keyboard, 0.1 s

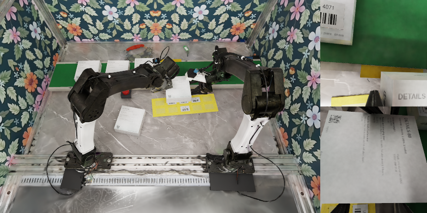R 146 746 515, -71 71 2, -4 -7 100, 54. L 8 755 538, 13 86 49, 97 -21 11, 0. Camera 838, -1 88 48, 100 1 0

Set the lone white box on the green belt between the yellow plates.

R> a1 f1 w20 e1 L> f1 w20 e1
